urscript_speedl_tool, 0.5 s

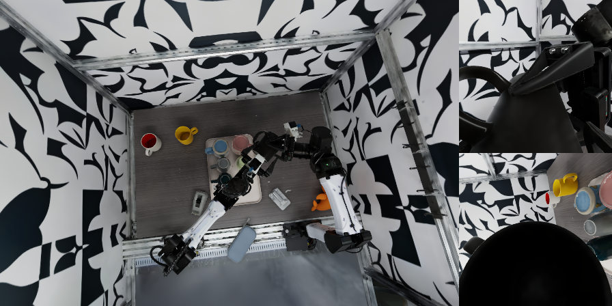R 163 752 172, -94 28 18, 25 96 -14, 81. L 147 751 153, 66 -10 74, 75 -1 -67, 94. Camera 1088, 1 98 19, 100 -1 0

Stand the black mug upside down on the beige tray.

speedl(in_tool([0.000, 0.000, 0.000, 0.00, 0.00, 0.00]), a=5) # right
rq_move(85) # right
speedl(in_tool([0.000, 0.001, 0.005, 0.00, 0.00, 0.00]), a=5) # left
rq_move(0) # left
